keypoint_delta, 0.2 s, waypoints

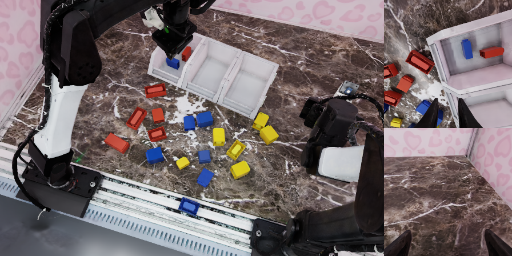R 390 630 366, 52 40 75, 84 -11 -53, 91. L -48 573 507, -10 99 9, 67 0 74, 24. Camera 714, 0 90 43, 100 -1 0

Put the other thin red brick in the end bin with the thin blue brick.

R500500500 L495486461508499504505501520
